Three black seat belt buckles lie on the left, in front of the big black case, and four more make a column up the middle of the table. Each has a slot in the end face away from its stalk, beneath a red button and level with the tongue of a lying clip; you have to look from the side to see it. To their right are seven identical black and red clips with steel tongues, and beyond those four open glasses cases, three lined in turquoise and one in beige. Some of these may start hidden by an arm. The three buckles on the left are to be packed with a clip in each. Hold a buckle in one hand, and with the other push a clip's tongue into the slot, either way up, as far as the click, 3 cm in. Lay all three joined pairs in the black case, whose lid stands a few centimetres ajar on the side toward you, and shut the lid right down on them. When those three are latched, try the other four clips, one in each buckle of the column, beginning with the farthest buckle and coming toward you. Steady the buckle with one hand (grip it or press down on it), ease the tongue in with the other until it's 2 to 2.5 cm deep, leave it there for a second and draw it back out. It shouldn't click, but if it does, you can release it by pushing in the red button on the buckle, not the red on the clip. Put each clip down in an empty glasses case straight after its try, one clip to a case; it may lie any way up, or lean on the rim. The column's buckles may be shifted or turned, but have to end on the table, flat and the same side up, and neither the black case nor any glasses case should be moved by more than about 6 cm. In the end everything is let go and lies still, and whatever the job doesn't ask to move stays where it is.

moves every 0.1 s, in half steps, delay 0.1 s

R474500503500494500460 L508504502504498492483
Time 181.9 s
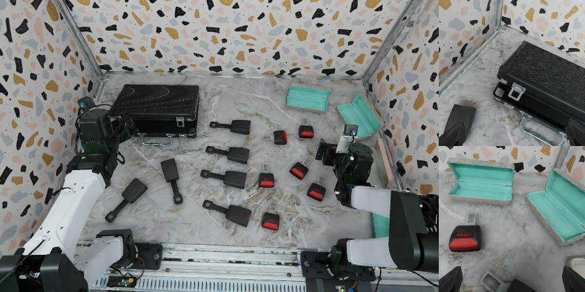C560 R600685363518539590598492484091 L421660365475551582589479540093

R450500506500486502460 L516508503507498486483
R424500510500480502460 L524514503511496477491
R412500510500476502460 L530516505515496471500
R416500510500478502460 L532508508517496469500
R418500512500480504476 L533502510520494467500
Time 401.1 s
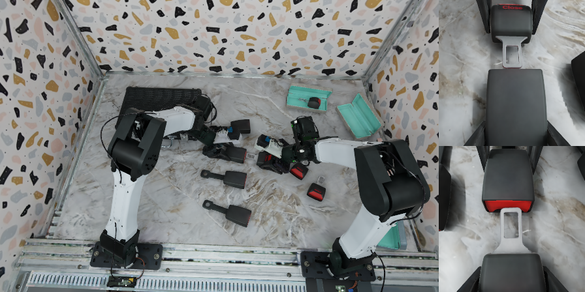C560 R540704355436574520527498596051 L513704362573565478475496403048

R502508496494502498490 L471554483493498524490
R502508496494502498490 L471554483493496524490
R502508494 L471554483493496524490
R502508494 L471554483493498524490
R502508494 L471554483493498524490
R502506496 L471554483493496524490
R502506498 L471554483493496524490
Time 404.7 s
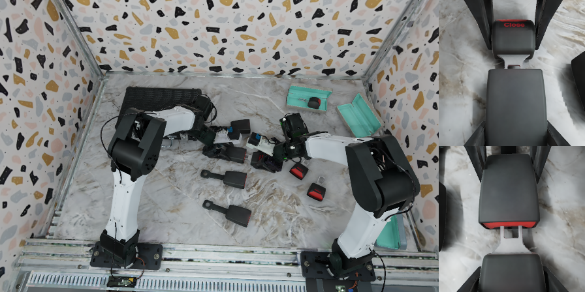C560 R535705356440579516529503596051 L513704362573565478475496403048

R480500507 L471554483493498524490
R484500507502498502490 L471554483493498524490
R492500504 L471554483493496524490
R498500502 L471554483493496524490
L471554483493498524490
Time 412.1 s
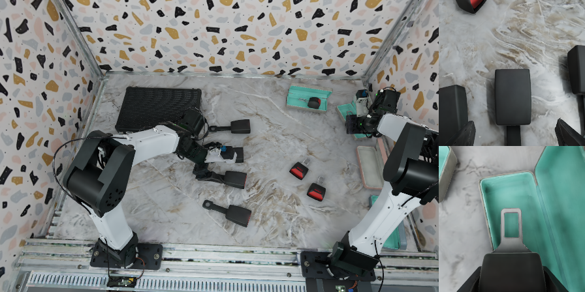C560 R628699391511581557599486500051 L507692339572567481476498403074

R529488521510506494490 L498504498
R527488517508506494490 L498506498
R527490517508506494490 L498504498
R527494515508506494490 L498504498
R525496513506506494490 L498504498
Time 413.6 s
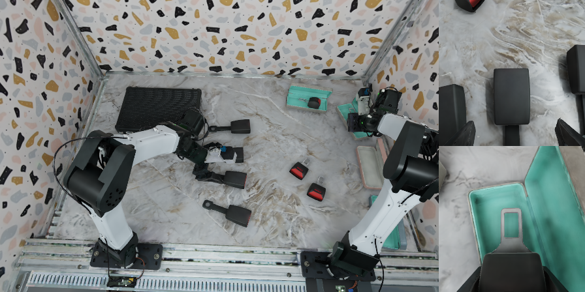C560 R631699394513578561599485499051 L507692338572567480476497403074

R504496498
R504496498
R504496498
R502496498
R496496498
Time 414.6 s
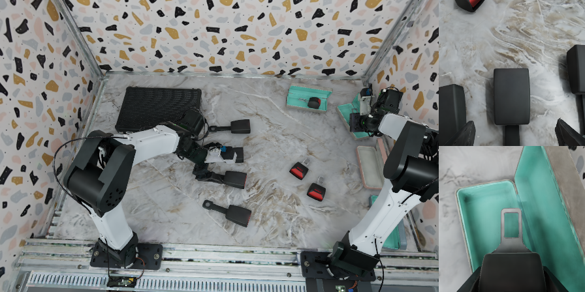C560 R633699394516579559598483496051 L507692338572567480476497403074

R492496502502498502508
R492498500
R492498500
R494498500
R494498500
R494498498
R487478487
R481458475
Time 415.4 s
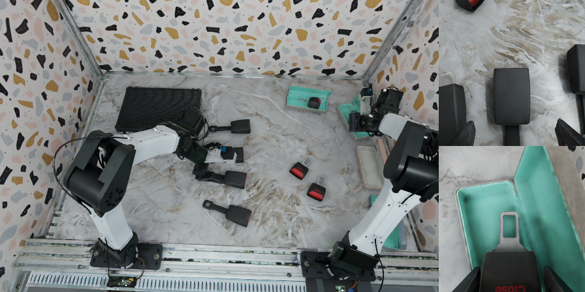C560 R633699394516579560598482497057 L507692338572567480476497403074

R462428460
R450406452
R437422445500504498500
R433452437498508500500
R441488433494512500500
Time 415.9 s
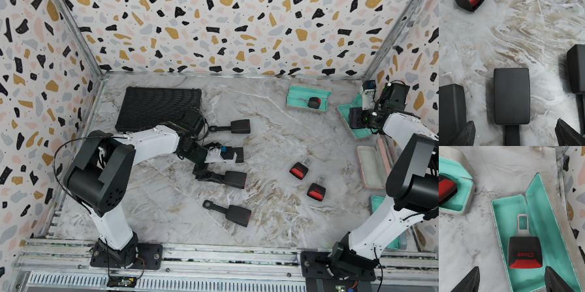C560 R624683388513575565599485498058 L507692338572567480476497403074

R454510424494518500517
R464514420498522498517
R470510419502526498510
R474500427510526496500
R477496433514528495500
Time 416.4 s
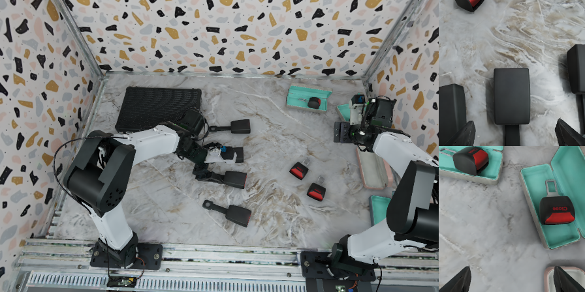C560 R609684371513577563599490492075 L507692338572567480476497403074

R477498435514528495500
R479498435514528495500
R479500433514528495500
R481502431512530495500
R481502431512530495500
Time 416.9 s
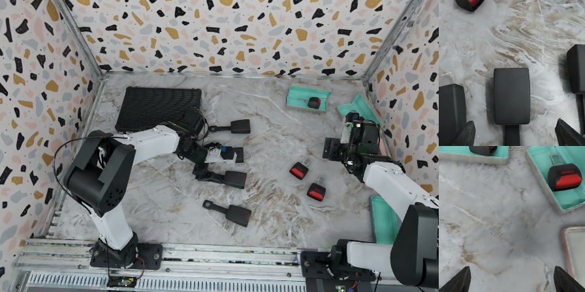C560 R599685356518573567598493482075 L507692338572567480476497403074

R481502429512532495500
R484506427512532495500
R486510423510534496500
R488516416506536494500
R490518414506536494500
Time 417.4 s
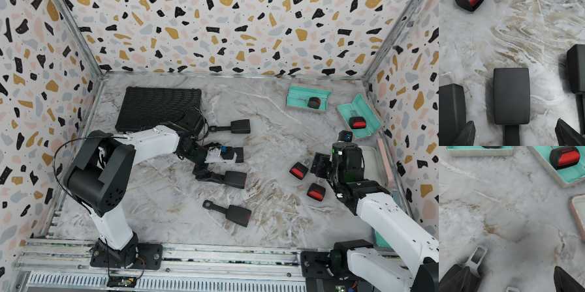C560 R589685344521567571597498474075 L507693338572567480476497403074

R496520416504536492500
R508522422504538492500
R515520429504538490500
R523518439503536488500
R530512452503530486500
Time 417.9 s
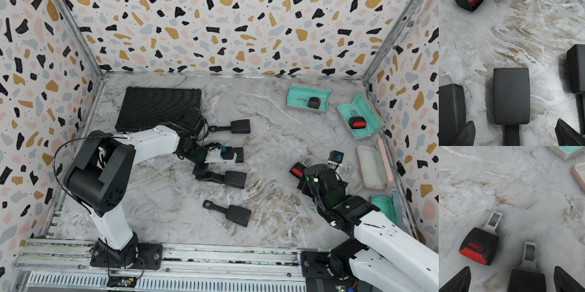C560 R579689330525566571593503465075 L507693338571567480476497403074

R534508462505528486500
R532506466505524484500
R529506471505520484500
R529504473505518484500
R529504475503518484500
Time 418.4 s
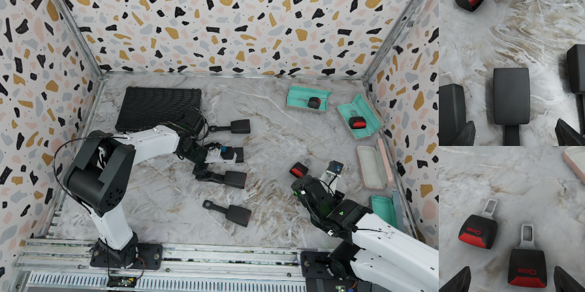C560 R578690326528565570591506458075 L507693338571567480476497403074

R527504477503516482500
R527502477505514482500
R527496483505514482500
R532492490507512482500
R534490494507510480500
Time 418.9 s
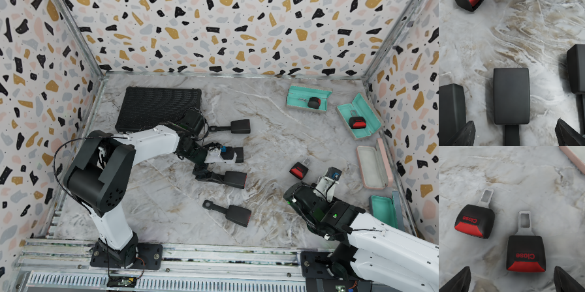C560 R577692322531566568589506454075 L507693338571567480476497403074

R530486499507508482500
R530488499505506480500
R528488499505506480500
R524488499505504482500
R520490499503504486500
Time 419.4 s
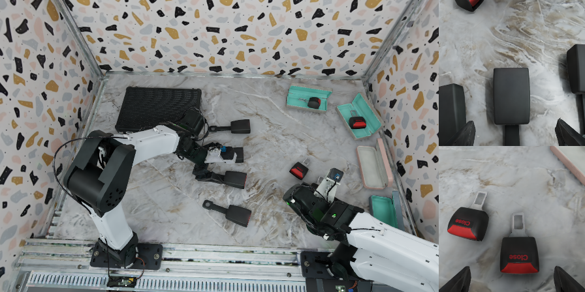C560 R579692322535564568588504452075 L507693338571567480476497403074

R512492501504502492500
R508494502
R502496502
hold
hold
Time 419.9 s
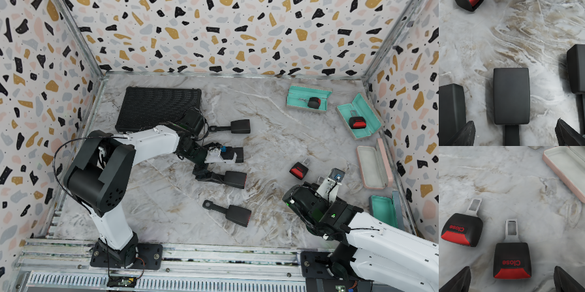C560 R581691322538561569587501451075 L507693338571567480476497403074

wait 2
R502518508 L512512497
R507534516 L522526497
R509552524 L532540496
R503560530 L538548498
R492554532502492508500 L532542502
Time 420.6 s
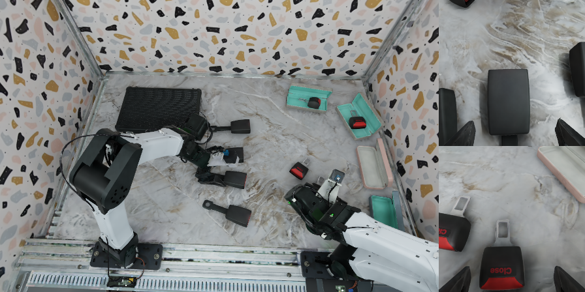C560 R585698323543561566586495449075 L510699336570567478474496403074

R483544531507490512500 L524536509504494498500
R479536523505490512500 L517524511504494496500
R477524523507492512500 L515518511504494496500
R477512521507494512492 L513508511504496496493
R485506513505496512492 L510502508502498498493
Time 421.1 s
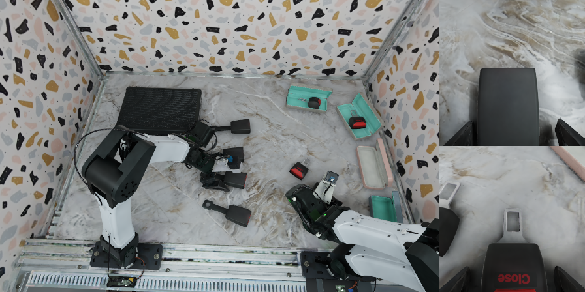C560 R585705326542561568587495451074 L512705336571567479476496403073

R488506507502496510495 L508498506502498498495
R490506504500498508500 L506498506
R490506502500498508500 L506498504
R492506502500498508500 L506498504
R492506502500498506460 L506498502500498500460
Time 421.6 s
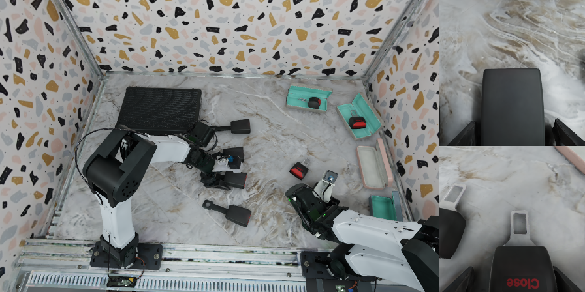C560 R584705327540561569587497452069 L512705337572567480476497403069

R496504500500498504460 L504498502500500500460
R496504500498498502460 L502500502500500500460
R500504498498500500460 L500500500500500500460
R500504498498500500460 L500500500500500500460
R500504498 L500500500500500500460
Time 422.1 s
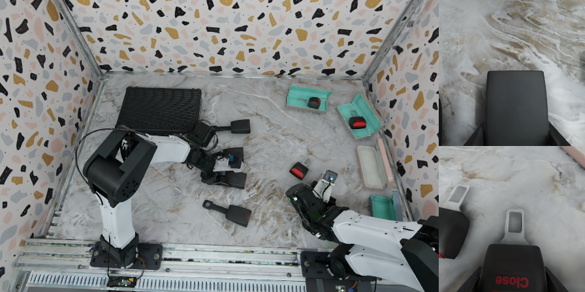C560 R583705327538561570588500452051 L513705337572567481477497403048

R500480498 L500490492
R500458496 L501478484
R496428498498496500490 L501480474
R494406502500492498490 L498480466
R498418500498492494490 L498480466
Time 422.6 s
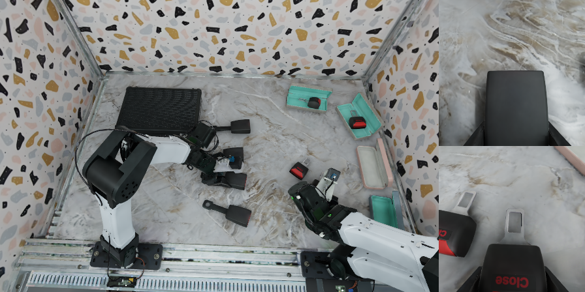C560 R581697328534561571589504454051 L513705335571568481477496403048

R494446492496478490490 L499480480
R488470491493466488490 L500480490
R478484491495454488490 L500490494
R470490495498448490490 L500498492
R468498498498446490490 L489510489498500502490
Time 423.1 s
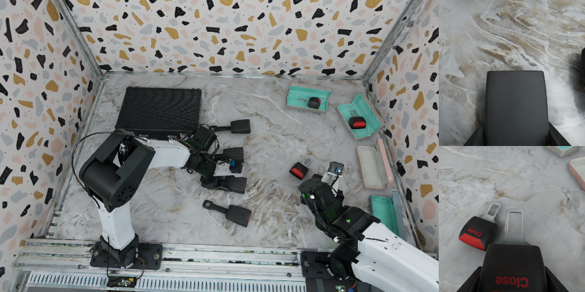C560 R579690326522561576595504470051 L513705333571568481477496403048

R462498502500444492490 L481524485496498510490
R458494504502442496490 L471536481495496516490
R452488508506440498490 L463548476491496522490
R448484509508438500490 L463548476491496522490
R444482509508436500490 L465546478493496522490
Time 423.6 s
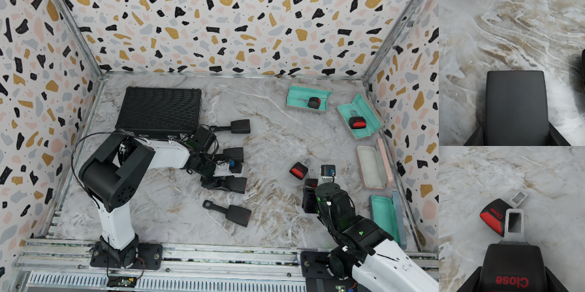C560 R575692325500564577600500500051 L513705333572567481477497403048

R442480509510436502490 L465544476493496522490
R440478509510434502490 L465544476493496522490
R440476507512434503490 L465544478491496522490
R438474507514434503490 L465544478491498522490
R438474507514432505490 L465544478493498522490
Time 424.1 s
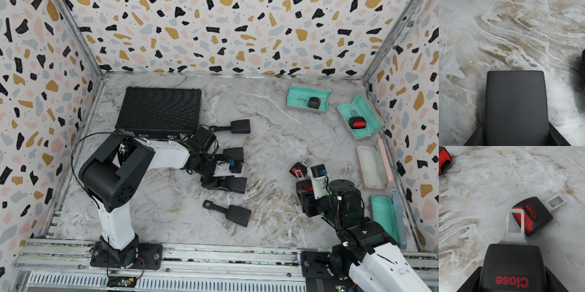C560 R568694324473567570593501536051 L513705333572567481478497403048

R438472507516432505490 L465544476491498522490
R440468509516432505490 L465544478491496522490
R438460511520432507490 L465544478491496522490
R441450515522434509490 L465544476491498522490
R443446519526434509490 L465544476493498522490
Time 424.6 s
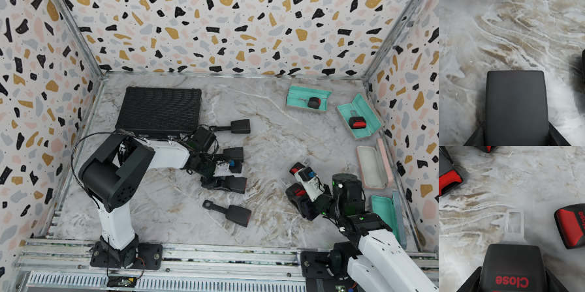C560 R561697322450569552575505566051 L513705333572567481478497403048

R445448519526434509490 L465544478493498522490
R447454517524434509490 L465544478491496522490
R449458513522436509490 L465544478491496522490
R450462510520436509490 L465544478491498522490
R454490504518440509490 L465544478493498522490
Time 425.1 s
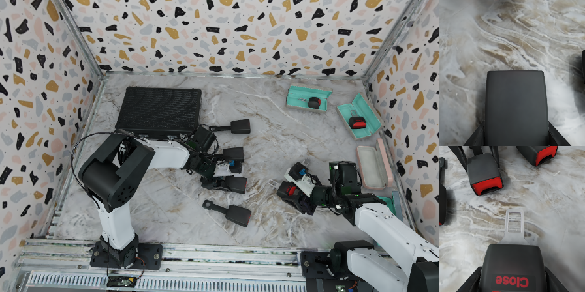C560 R553696323432566532547505588051 L513705333572567481478497403048

R456512502516446509490 L465544478493498522490
R464514498514460507490 L465544478491496522490
R468508508516474507490 L465544478491496522490
R469502516518482509490 L465544478491498522490
R471508513514488509490 L465544478493498522490
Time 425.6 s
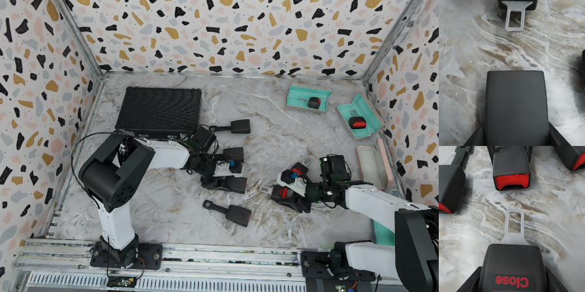C560 R549701323427565519528503596051 L513705333572567481478497403048

R472512507508492508490 L465544478493498522490
R474508507508494508490 L465544476491496522490
R475498511508496508490 L465544478491496522490
R475494511506498508490 L465544478491498522490
R472492509502498506490 L465544478493498522490
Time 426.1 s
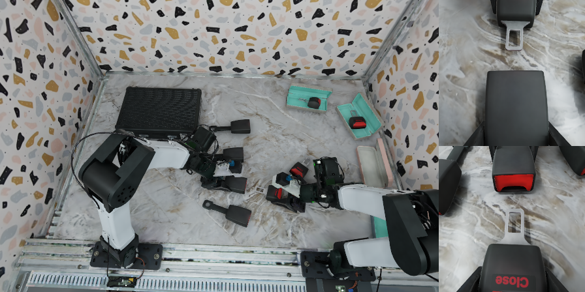C560 R546705324425564519525500597051 L513705333572567481478497403048

R472494507 L465544476493498522490
R476494507 L465544478491496522490
R482494509 L465544478491496522490
R488494509 L465544478491498522490
R492494506 L465544476493498522490
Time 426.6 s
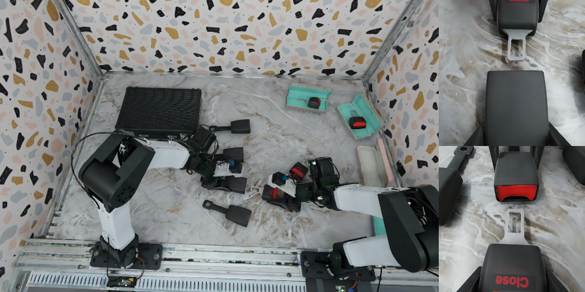C560 R543705324424563519524500597051 L513705333572567481478497403048

R492494506 L465544478493498522490
R492494504 L465544478491496522490
R492494504 L465544478491496522490
R494496504 L465544478491498522490
R496496506 L465544478493498522490
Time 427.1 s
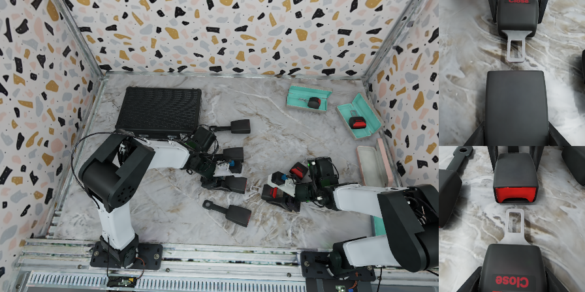C560 R543705325424562519525501597051 L513705333572567481478497403048

R496496506 L465544478493498522490
R498496504 L465544478491496522490
R498496504 L465544476491498522490
R498496504 L465544478491498522490
R498496504 L465544476493498522490
R500496504 L465544478491496522490
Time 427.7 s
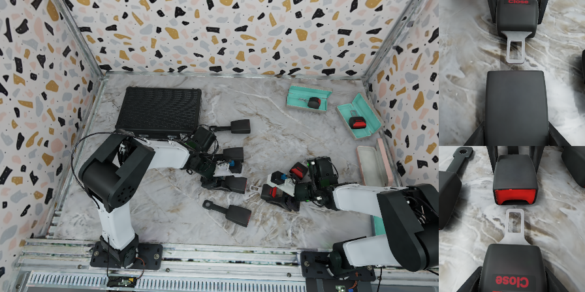C560 R542705325424562519524501597051 L513705333572567481478497403048

R500498502 L465544478491496522490
L465544478491498522490
L465544476493498522490
L465544478493498522490
R496504502500494500490 L465544478491496522490
R492506504500490500490 L465544478491496522490
R492506504500488500490 L465544478491498522490
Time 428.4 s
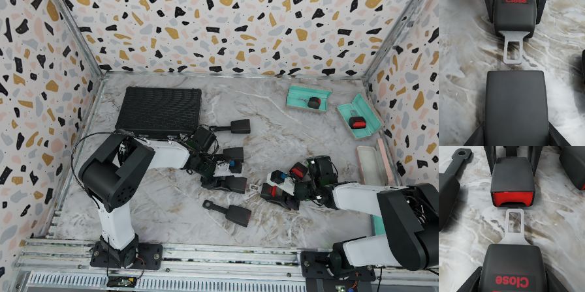C560 R542704326424562519524500597051 L513705333572567481478497403048

R488504499500490500490 L465544478493498522490
R486502493498492502490 L465544476493498522490
R488502491498494502490 L465544478491496522490
R492502494 L465544478491496522490
R496500496 L465544478491498522490
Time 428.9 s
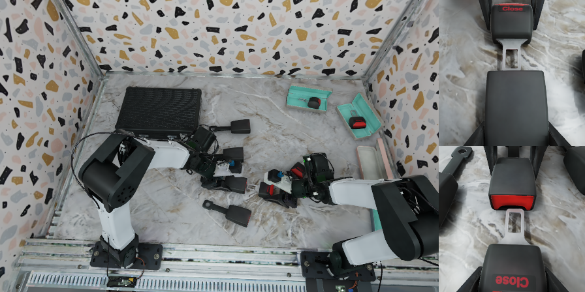C560 R540705327424563516520499598051 L513705333572567481478497403048

R496500496 L465544478493498522490
R496500496 L465544476493498522490
R496500496 L465544478491496522490
R498500496 L465544478491496522490
R498500496 L465544478491498522490
L465544478493498522490
L465544478493498522490
R492500502 L465544478491496522490
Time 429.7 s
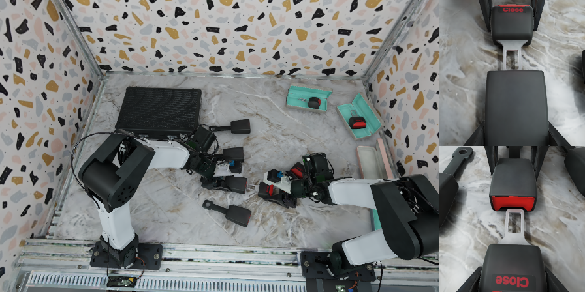C560 R540705327423562516520499598051 L513705333572567481478497403048

R484500507500502502490 L465544478491496522490
R480498507 L465544478491498522490
R482500507 L465544476493498522490
R485500511 L465544478493498522490
R487502513 L465544478491496522490
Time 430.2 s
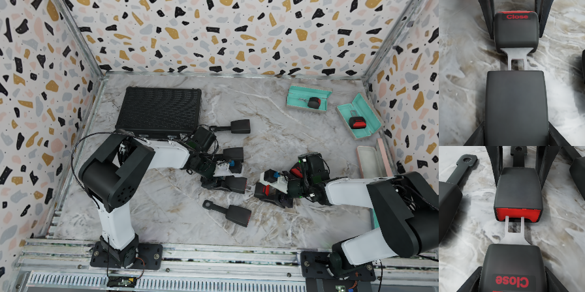C560 R536705327422561515519500598051 L513705333572567481478497403048

R487500511500504496490 L465544478491496522490
R484500509 L465544476491498522490
R486500509 L465544478493498522490
R484500509 L465544478493498522490
R488500507 L465544478491496522490
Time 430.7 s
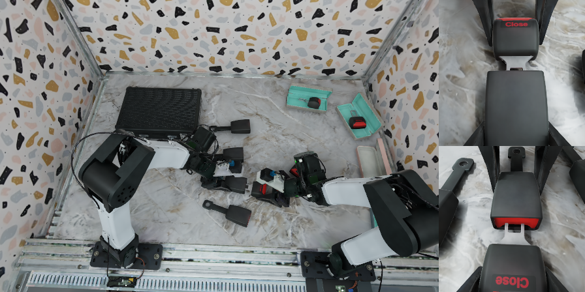C560 R534705327423561515520501598051 L513705333572567481478497403048

R492500504502500498490 L465544478491496522490
R500500504 L465544478491498522490
R504500502 L465544478493498522490
R504500502 L465544478493498522490
R504500502 L465544478491496522490
R504500502 L465544478491496522490
R504500502 L465544478491498522490
L465544478493498522490
L465544476493498522490
L465544478491496522490
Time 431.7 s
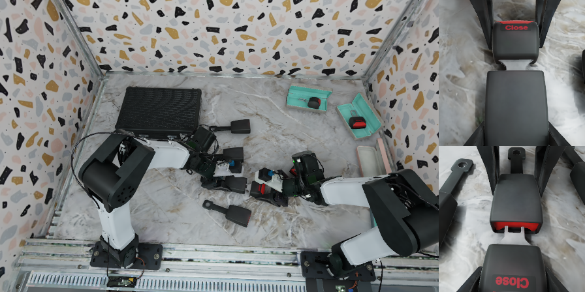C560 R533705328423562515519500598051 L513705333572567481478497403048

L465544476491496522490
L465544476491498522490
R504502500 L465544478493498522490
R506502498 L465544478493498522490
R506502498 L465544478491498522490
R506502498 L465544478491496522490
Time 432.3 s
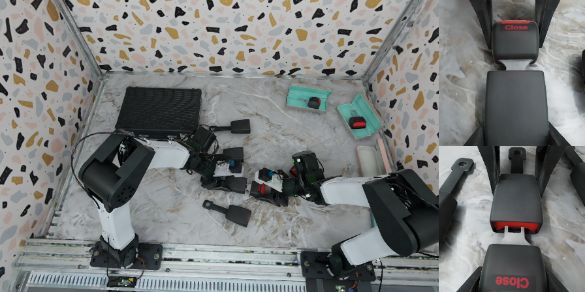C560 R533705328423562515519499598051 L513705333572567481478497403048

R506502498 L465544476491498522490
R506502498 L465544476491498522490
R506502498 L465544478493498522490
R504502498 L465544478491496522490
L465544478491496522490
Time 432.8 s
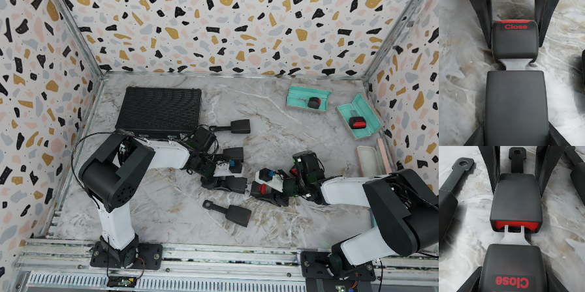C560 R534705328423562515518499598051 L513705333572567481478497403048

L465544478491498522490
L465544478493498522490
L465544478493498522490
L465544478491496522490
L465544478491496522490
L465544478491498522490
L465544478493498522490
L465544478493498522490
L465544478491496522490
L465544478491496522490
L465544478493498522490
L465544478493498522490
L465544478493498522490
R514502493500498498490 L465544478491496522490
R527504487500494498490 L465544478491496522490
R539504482 L465544478491498522490
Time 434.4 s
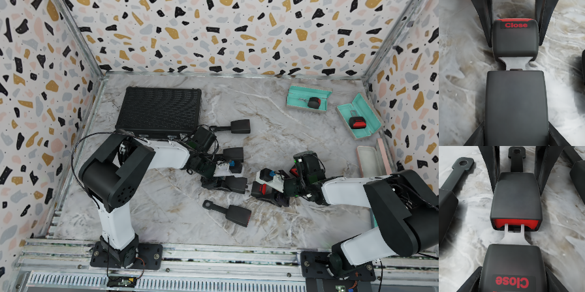C560 R536705327423562515520500598051 L513705333572567481478497403048

R543504478500492500490 L463544478493498522490
R539502474500492502490 L463544478493498522490
R539502472498490502490 L465544478491496522490
R537490478498492502490 L465544478493498522490
R537478484498496502490 L463544478491498522490
